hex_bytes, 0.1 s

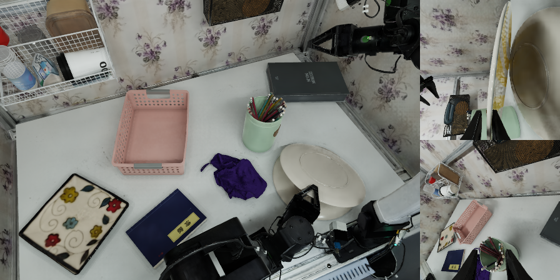R 263 440 588, -79 43 44, 61 53 59, 33. L 263 670 298, 57 11 81, -7 99 -8, 10. Camera 779, 0 83 56, 100 0 0

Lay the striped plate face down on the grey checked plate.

8008008008008008009D4800800800800800800E08
